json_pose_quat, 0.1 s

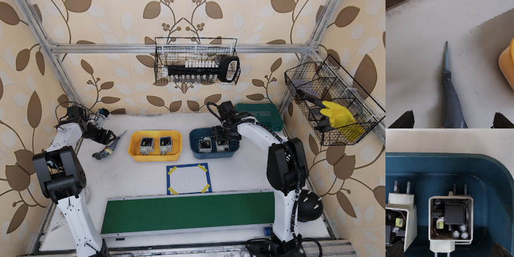R 477 -185 111, 42 0 -91, -1 -100 0, 82. L 538 371 105, 51 -33 -80, -52 -85 1, 76. Camera -107 30 867, 65 -7 -76, -9 -100 2
{"right": {"position": [0.477, -0.185, 0.111], "rotation": [0.001, 0.977, -0.005, 0.213], "gripper": 0.082}, "left": {"position": [0.538, 0.371, 0.105], "rotation": [0.093, 0.913, -0.255, 0.305], "gripper": 0.076}}

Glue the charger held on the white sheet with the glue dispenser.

{"right": {"position": [0.477, -0.186, 0.107], "rotation": [0.002, 0.978, -0.007, 0.210], "gripper": 0.083}, "left": {"gripper": 0.075}}
